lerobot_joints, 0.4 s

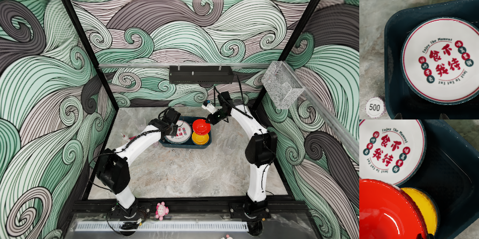R joints 13 121 115 -61 -26 -24, 460 -122 173, 24 49 -83, 70 -69 -21, 5. L joints -33 97 83 -44 -21 -17, 391 117 188, 61 0 -79, -14 -98 -12, 35. Camera -125 53 884, 65 0 -76, 0 -100 0
{"right_j1.pos": 12.5, "right_j2.pos": 121.3, "right_j3.pos": 114.6, "right_j4.pos": -61.4, "right_j5.pos": -25.7, "right_j6.pos": -24.1, "right_grip.pos": 5, "left_j1.pos": -32.5, "left_j2.pos": 97.3, "left_j3.pos": 83.5, "left_j4.pos": -43.6, "left_j5.pos": -20.6, "left_j6.pos": -16.6, "left_grip.pos": 38}

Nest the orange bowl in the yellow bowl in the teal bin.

{"right_j1.pos": 13.5, "right_j2.pos": 123.9, "right_j3.pos": 116.7, "right_j4.pos": -63.6, "right_j5.pos": -21.4, "right_j6.pos": -24.4, "right_grip.pos": 0, "left_j1.pos": -22.9, "left_j2.pos": 92.2, "left_j3.pos": 77.8, "left_j4.pos": -35.4, "left_j5.pos": -10.8, "left_j6.pos": -8.0, "left_grip.pos": 39}
